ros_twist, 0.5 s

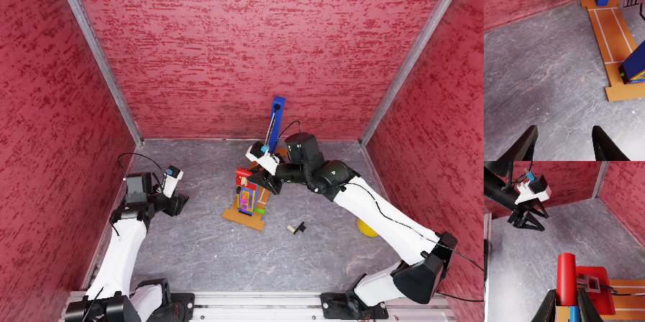R 291 22 322, 32 78 -54, 93 -35 5, 19. L 307 272 182, 66 -36 -66, -47 -88 1, 54. Camera -127 61 893, 64 -1 -77, 0 -100 1

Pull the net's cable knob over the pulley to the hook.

right_twist: {linear: {x: -0.103, y: 0.040, z: -0.056}, angular: {x: -0.04, y: -0.10, z: 0.00}}
right_gripper: {position: 0.000}
left_twist: {linear: {x: 0.000, y: 0.000, z: 0.000}, angular: {x: 0.00, y: 0.00, z: 0.00}}
left_gripper: {position: 0.053}
